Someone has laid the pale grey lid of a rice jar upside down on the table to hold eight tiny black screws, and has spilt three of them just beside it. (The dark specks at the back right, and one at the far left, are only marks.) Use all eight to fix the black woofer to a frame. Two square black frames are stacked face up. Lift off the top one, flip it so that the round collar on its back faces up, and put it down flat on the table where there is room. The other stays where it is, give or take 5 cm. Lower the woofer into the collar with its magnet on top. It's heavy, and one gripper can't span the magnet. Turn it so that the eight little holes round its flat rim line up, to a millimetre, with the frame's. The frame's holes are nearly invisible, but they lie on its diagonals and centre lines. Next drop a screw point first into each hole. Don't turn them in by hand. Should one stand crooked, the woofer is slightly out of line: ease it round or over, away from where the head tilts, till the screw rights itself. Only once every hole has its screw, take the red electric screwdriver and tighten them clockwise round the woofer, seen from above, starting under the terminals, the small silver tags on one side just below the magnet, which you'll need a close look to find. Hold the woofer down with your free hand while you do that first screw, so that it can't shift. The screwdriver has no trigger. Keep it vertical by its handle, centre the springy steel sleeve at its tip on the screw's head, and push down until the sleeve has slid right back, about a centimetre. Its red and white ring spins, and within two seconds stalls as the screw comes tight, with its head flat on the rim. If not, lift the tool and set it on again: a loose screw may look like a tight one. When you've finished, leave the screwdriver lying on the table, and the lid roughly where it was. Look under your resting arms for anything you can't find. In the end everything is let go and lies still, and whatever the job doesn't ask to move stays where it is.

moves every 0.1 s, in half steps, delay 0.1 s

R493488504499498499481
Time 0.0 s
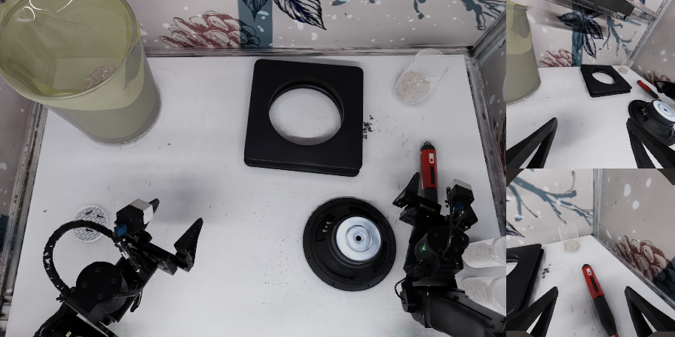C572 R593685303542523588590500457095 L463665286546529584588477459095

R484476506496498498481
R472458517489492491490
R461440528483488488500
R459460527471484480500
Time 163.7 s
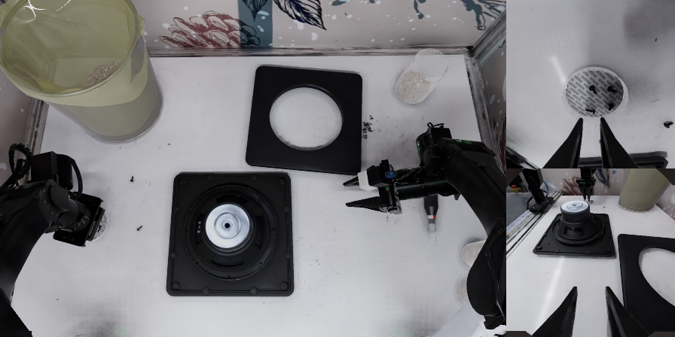C572 R544690297413548496495500600041 L408709285501600498525501597024

L500512500
L501514499
L502516496
L502518493
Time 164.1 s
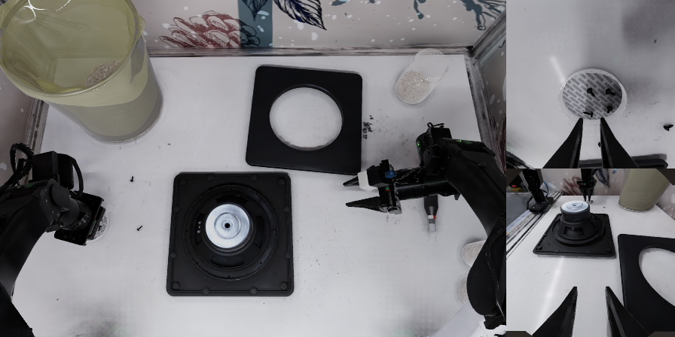C572 R544690297413548496495500600041 L407710286500600500525500597024

L502520490
L502522487
L503518486
L503514486
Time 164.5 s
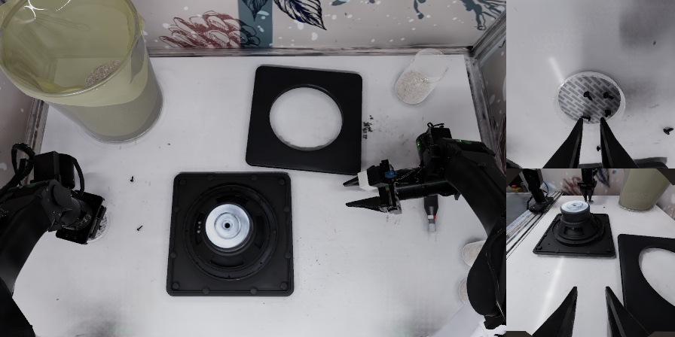C572 R544690297413548496495500600041 L407711286500600500525500597024

L503512486
L503510486
L505510485
L503508486
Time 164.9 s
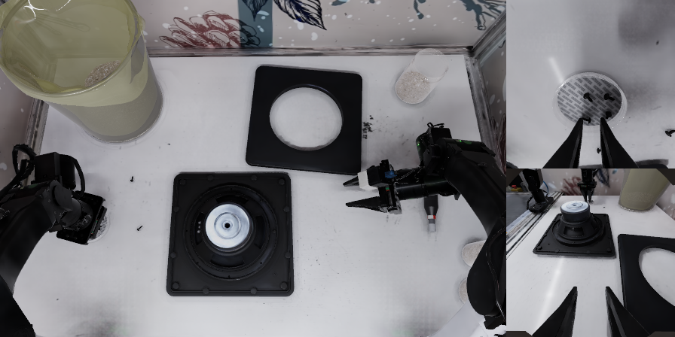C572 R544690297413548496495500600041 L407712286500600500525500597024

L503506492
L502502496
hold
hold
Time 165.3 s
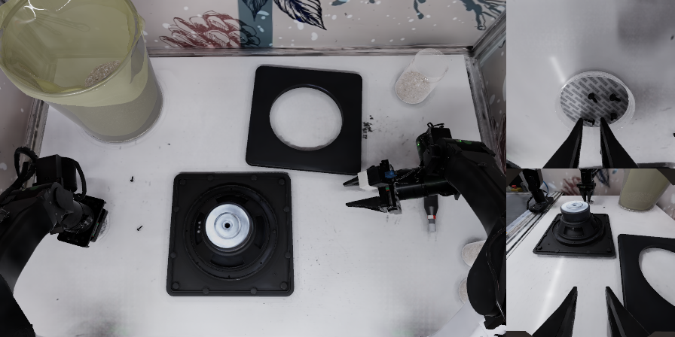C572 R544690297413548496495500600041 L407713285501600499525501597024

L500500500500500500495
L500500500500500500495
L500500500500500500495
L500500500500500500495
L500500500500500500495
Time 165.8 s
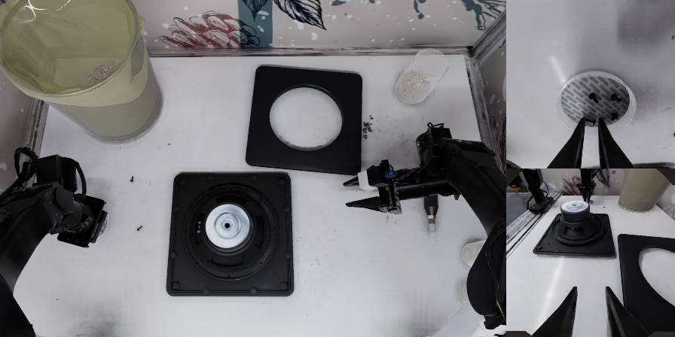C572 R544690297413548496495500600041 L407713284501600498525501597017

L500500500500500500495
L501500501500500500495
L501500501500500500495
L501500501500500500495
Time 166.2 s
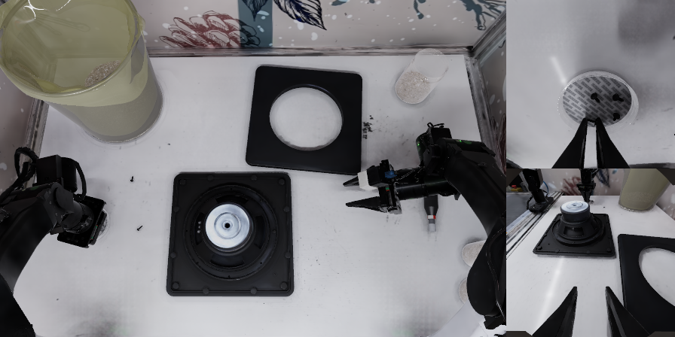C572 R544690297413548496495500600041 L407713284500600498525502597014

L501500501500500500495
L501500501500500500508
hold
hold
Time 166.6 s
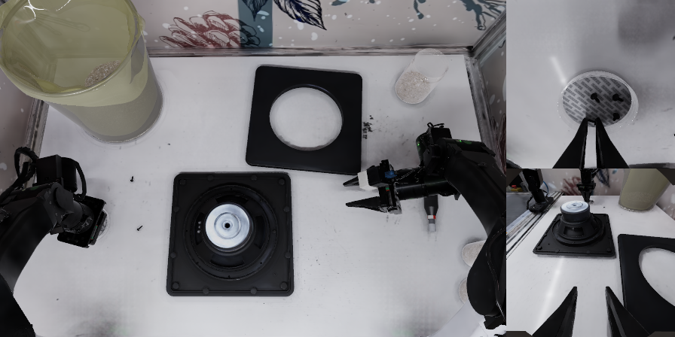C572 R544690297413548496495500600041 L407713284500600498525502597013

hold
L501496499
L501490499
L499490501
L494488505
L491488511
L488490514
L485492516
L485494516
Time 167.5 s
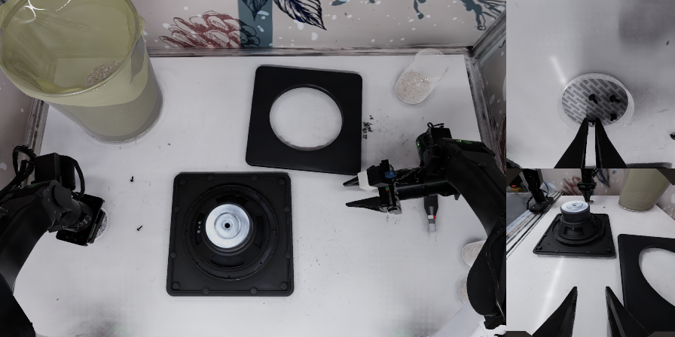C572 R544690297413548496495500600041 L407712285501600498524502597012

L490498512
L494502508
L495502507
L495502507
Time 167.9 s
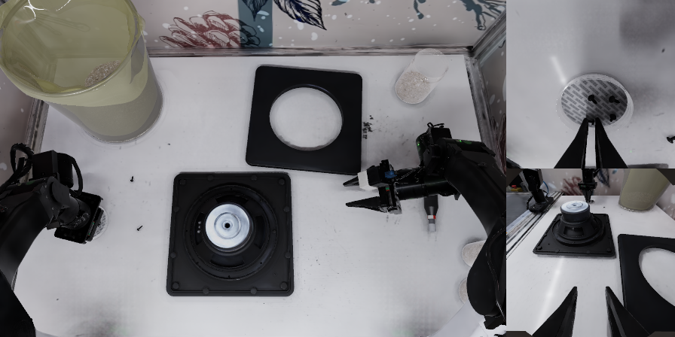C572 R544690297413548496495500600041 L406712286501600497523502597012

L495502507
L495502507
L494502505
L496502504
L496502504
L496500504
L496502504501502501514
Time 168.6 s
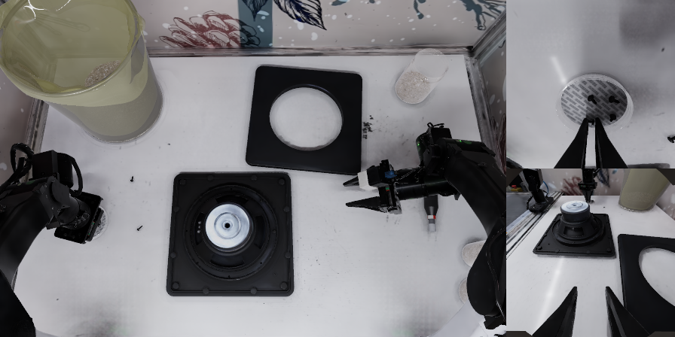C572 R544690297413548496495500600041 L406712286501600497524502597012

L496502504501500501514
L496502501501500501507
L496502496
L497502494
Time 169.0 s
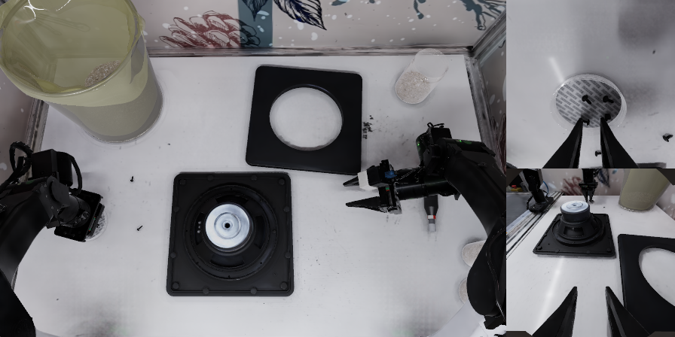C572 R544690297413548496495500600041 L405712288501600499525501597025

L497502494
L499502493
L499502493
L497502494
L499502496
L500502494
L499502496
L499502496
L499502496
L500492492499500501491
L502482487497500500491
L503472489500500500495
L502464496
L503460497500508500500
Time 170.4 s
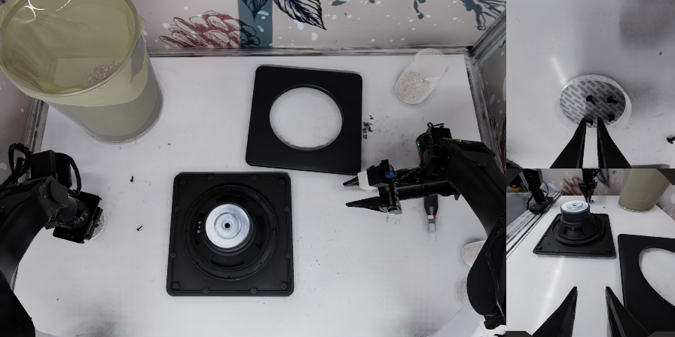C572 R544690297413548496495500600041 L405712286500600497524503597016

L504456502501514499500
L505456512501528499500
L505460517503540500500
L505464517501548499500
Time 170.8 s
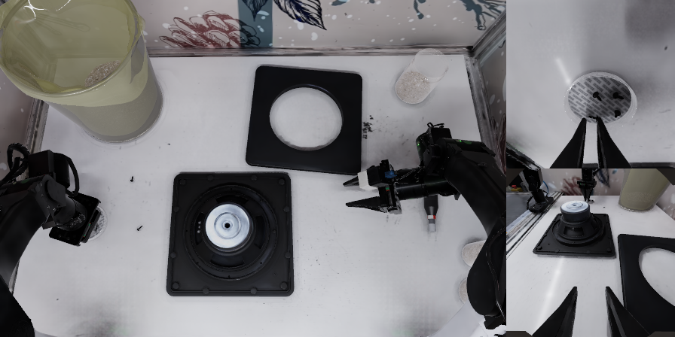C572 R544690297413548496495500600041 L404710285500600494533506594016

L507470513499554499500
L509474510496556498500
L511478512494556497500
L512480510493556495500
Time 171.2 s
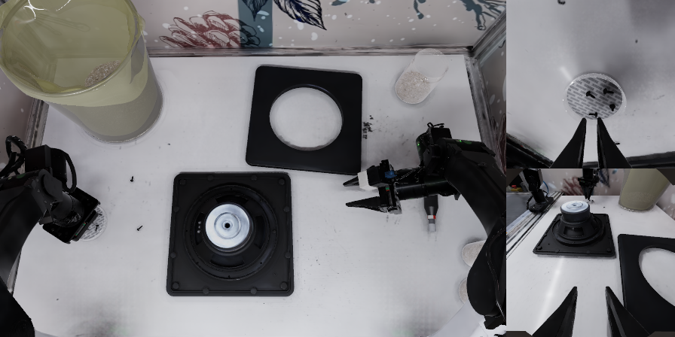C572 R544690297413548496495500600041 L403708285498600492555508583016

L512480510493558495500
L512480510493558495500
L514480512492558494500
L514480512492558494500
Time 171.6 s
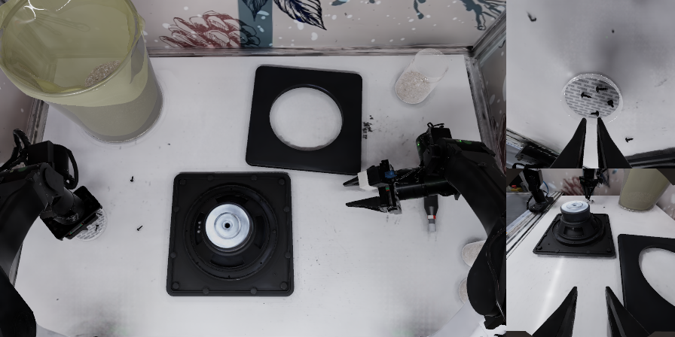C572 R544690297413548496495500600041 L403708285497599488573511568016

L514480512493558493500
L514480509493558493500
L514480509492558491500
L515480511492558491500
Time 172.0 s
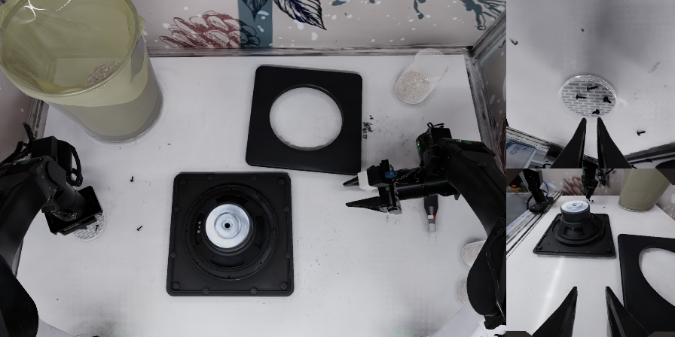C572 R544690297413548496495500600041 L404708286495598483590512543016

L515480511491558490500
L514480509492556488500
L514482509492556488500
L515482508492556488500
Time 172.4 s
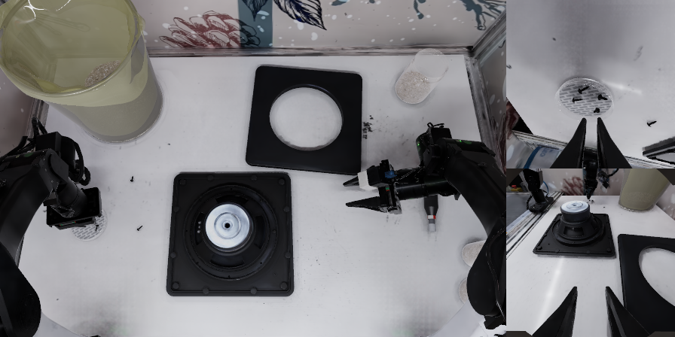C572 R544690297413548496495500600041 L403707286494598479598509518016

L517482509492558488500
L517480512491556487500
L516480515491556487500
L516486515492546488500
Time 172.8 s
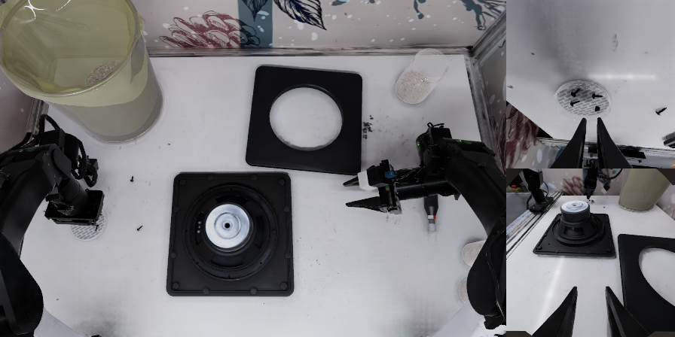C572 R544690297413548496495500600041 L404707287493597475599505491016

L517492512493536490500
L517490506498522491500
L515488508499514493500
L517484509503508494500
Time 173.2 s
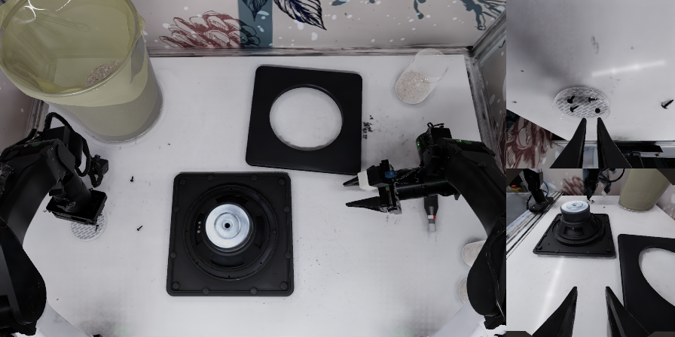C572 R544690297413548496495500600041 L404708287492596473597502478016

L517484509502504496500
L517484509
L517484509
L514486509
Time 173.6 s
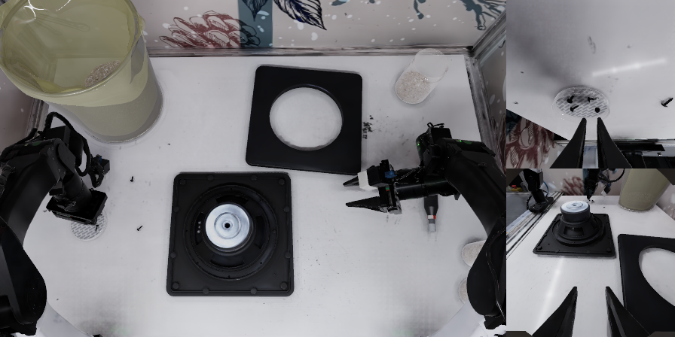C572 R544690297413548496495500600041 L404707288491596473597502476016

L511490506
L507494502
L506496500
L504496502
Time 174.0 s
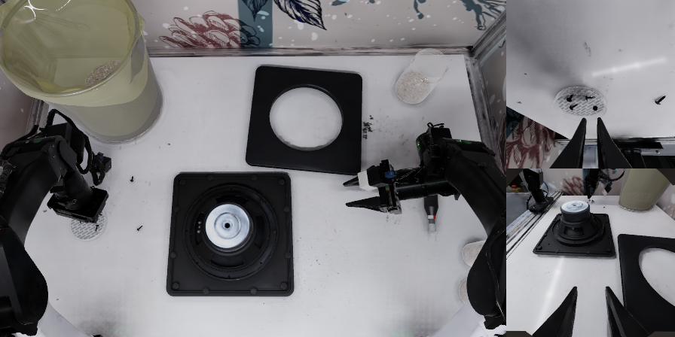C572 R544690297413548496495500600041 L405706288492596473597501475016

L503498503
L500498503
hold
hold
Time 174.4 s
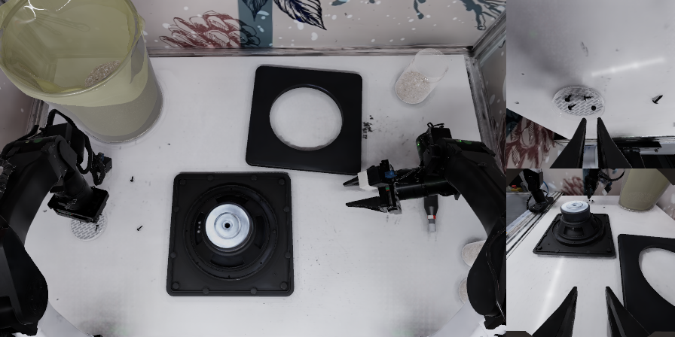C572 R544690297413548496495500600041 L406706288492596473597501475016

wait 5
L498500504506484503509
L500500506508470506509
L500502506512456508505
L501502501514448509500
L500502494514444509500
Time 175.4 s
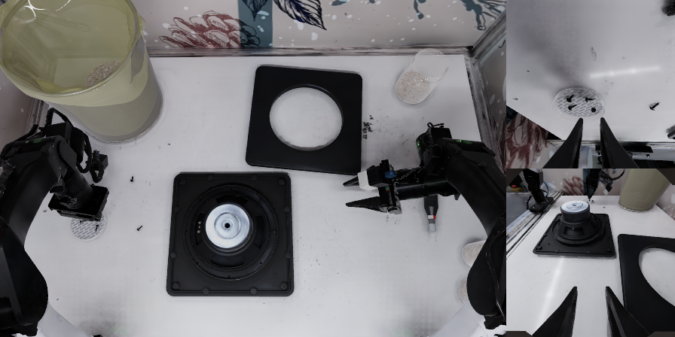C572 R544690297413548496495500600041 L406706289493597476599505490024

L499502493511442509500
L497504494511442509500
L496506496512440508500
L496506493512440508500
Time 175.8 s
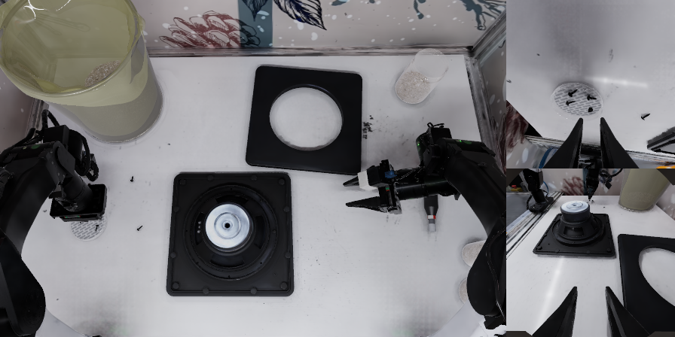C572 R544690297413548496495500600041 L406706289495598479599508513024

L496504493512438508500
L495504494512438508500
L493504495512438508500
L493506495511438506500
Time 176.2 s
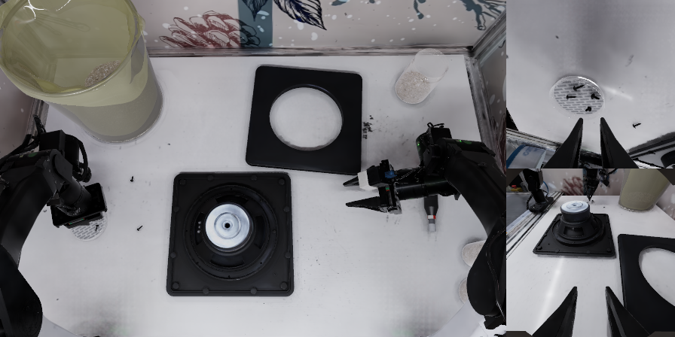C572 R544690297413548496495500600041 L406706288496599484590510543024

L493506495511438506500
L495506494513438505500
L495506494511440503500
L493504495511440503500
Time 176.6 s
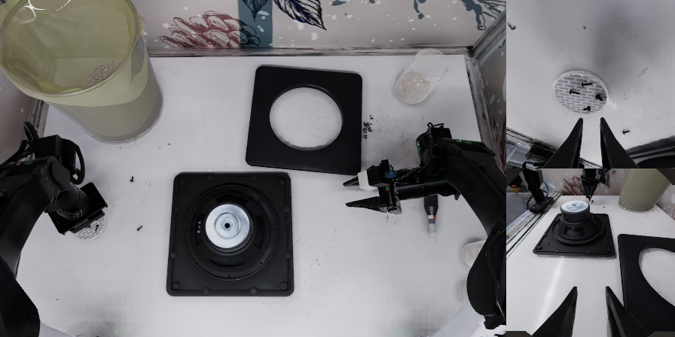C572 R544690297413548496495500600041 L407707287498599488576509564024

L494504497511438503500
L495506494511438503500
L495506494510438502500
L493506495510438502500
